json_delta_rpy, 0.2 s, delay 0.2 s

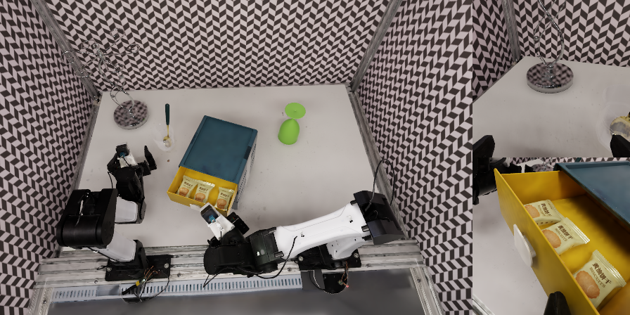R 96 47 192, 79 43 -44, 56 -80 24, 0. L 361 338 114, 96 23 -16, 23 -97 1, 94. Camera -165 7 971, 50 -3 -87, -5 -100 0

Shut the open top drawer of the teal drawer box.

{"right": {"position": {"x": 14.4, "y": -5.1, "z": -0.4}, "rotation": {"roll": 0.0, "pitch": 0.0, "yaw": -2.5}, "grip": 0.01}}
